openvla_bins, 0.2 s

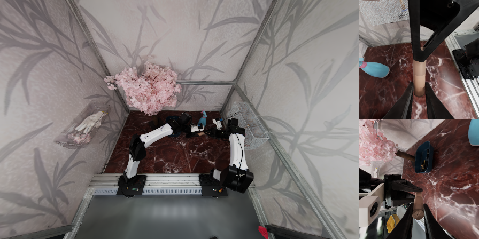R 196 98 741, -74 2 67, 62 40 67, 21. L 139 115 776, 79 40 46, -8 82 -57, 22. Camera 899, 2 -64 -77

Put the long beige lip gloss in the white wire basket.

128 128 128 128 128 128 32 128 127 127 128 128 128 100
